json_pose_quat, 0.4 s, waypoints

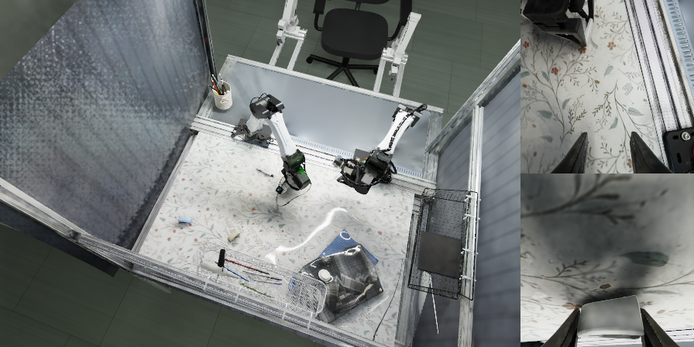R 149 -26 16, -27 13 -95, -41 -91 -1, 56. L 136 168 125, -10 -56 -82, -98 17 0, 38. Camera 866 33 1448, -43 -14 -89, -32 95 0
{"right": {"position": [0.149, -0.026, 0.016], "rotation": [0.037, -0.966, 0.209, 0.149], "gripper": 0.056}, "left": {"position": [0.136, 0.168, 0.125], "rotation": [0.230, 0.614, -0.731, 0.191], "gripper": 0.038}}

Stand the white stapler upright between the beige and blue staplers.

{"right": {"position": [0.149, -0.027, 0.016], "rotation": [0.035, -0.966, 0.209, 0.148], "gripper": 0.044}, "left": {"rotation": [0.228, 0.613, -0.732, 0.192]}}
